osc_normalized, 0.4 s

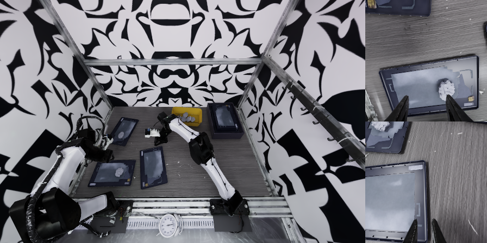R 355 116 53, -26 58 -77, 96 20 -18, 20. L 233 367 109, 20 -1 -98, -15 -99 -2, 50. Camera -49 -55 801, 62 -1 -78, -1 -100 1

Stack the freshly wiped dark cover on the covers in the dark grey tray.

[0.002, -0.001, -0.002, 0.002, -0.003, 0.004, 0.57, -0.002, -0.003, 0.004, 0.004, -0.002, -0.004, -0.10]
